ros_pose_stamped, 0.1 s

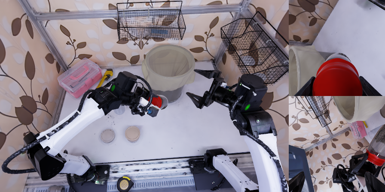R 233 -185 401, 71 68 -18, -43 21 -88, 92. L 230 -27 282, 18 -76 -63, -60 42 -68, 63. Camera -129 20 871, 56 -2 -83, -6 -100 -2
right_pose: {position: {x: 0.2334, y: -0.1850, z: 0.4009}, orientation: {x: -0.618, y: 0.457, z: -0.110, w: 0.630}}
right_gripper: {position: 0.0923}
left_pose: {position: {x: 0.2295, y: -0.0273, z: 0.2817}, orientation: {x: 0.326, y: -0.841, z: 0.427, w: 0.060}}
left_gripper: {position: 0.0635}

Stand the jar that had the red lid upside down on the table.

right_pose: {position: {x: 0.2062, y: -0.1392, z: 0.3700}, orientation: {x: -0.666, y: 0.395, z: -0.024, w: 0.633}}
right_gripper: {position: 0.0928}
left_pose: {position: {x: 0.2088, y: -0.0099, z: 0.3551}, orientation: {x: 0.155, y: -0.814, z: 0.558, w: 0.047}}
left_gripper: {position: 0.0227}
